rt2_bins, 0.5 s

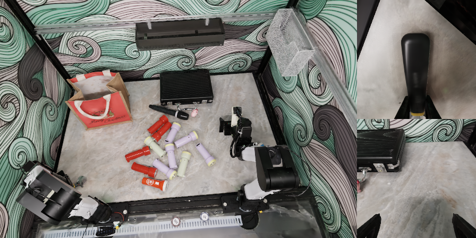R 387 -306 78, 90 1 -44, 1 -100 -2, 93. L 124 478 13, 2 -1 -100, 81 58 1, 18. Camera -111 -27 979, 50 -2 -87, -7 -100 -2

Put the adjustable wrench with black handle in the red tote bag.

0 128 128 128 128 128 128 0 132 127 173 131 126 125 255
